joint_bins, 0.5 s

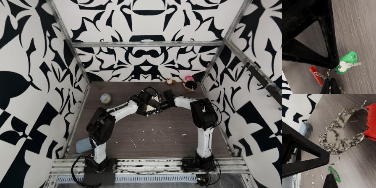R joints 20 121 76 -24 -63 -10, 356 -19 91, -13 90 -41, 62 -25 -75, 1. L joints -40 109 79 -31 -4 70, 359 19 103, 40 -24 -88, -85 27 -46, 1. Camera -116 62 885, 62 -1 -78, -1 -100 1

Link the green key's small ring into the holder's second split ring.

123 125 123 120 125 116 0 128 128 128 128 128 128 0
